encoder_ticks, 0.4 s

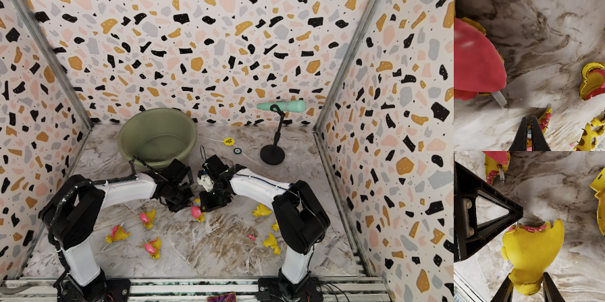R joints 39 101 68 -42 -19 14, 253 -31 71, 1 41 -91, 47 -80 -36, 31. L joints -38 105 63 -27 12 -67, 292 36 32, 17 -38 -91, 42 -81 41, 3. Camera -161 -72 876, 65 -4 -76, -2 -100 3
2493,3191,2822,1575,1832,2204,31,1621,3239,2764,1743,2180,1284,3

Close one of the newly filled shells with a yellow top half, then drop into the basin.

2511,3181,2753,1661,1823,2322,0,1621,3239,2764,1743,2180,1284,0
